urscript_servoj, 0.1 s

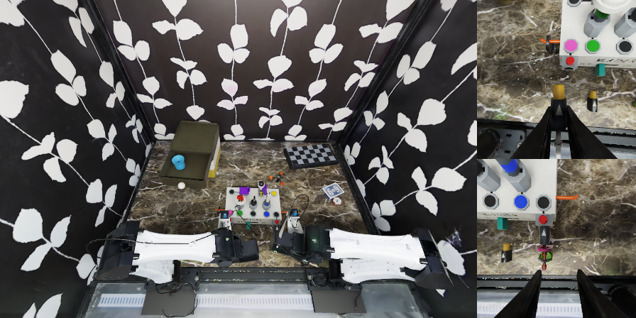R joints 78 67 48 -65 25 76, 110 -133 125, 41 0 -91, 0 -100 0, 51. L joints -82 77 51 -65 -32 -83, 115 114 117, 51 8 -86, 4 -100 -7, 22. Camera -118 68 886, 63 -1 -77, 0 -100 1
servoj([1.3676, 1.1630, 0.8382, -1.1396, 0.4291, 1.3209]) # right
rq_move(114) # right
servoj([-1.4328, 1.3429, 0.8927, -1.1354, -0.5575, -1.4546]) # left
rq_move(195) # left

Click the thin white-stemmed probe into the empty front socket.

rq_move(113) # right
servoj([-1.4077, 1.3373, 0.7900, -0.9090, -0.5520, -1.3432]) # left
rq_move(223) # left
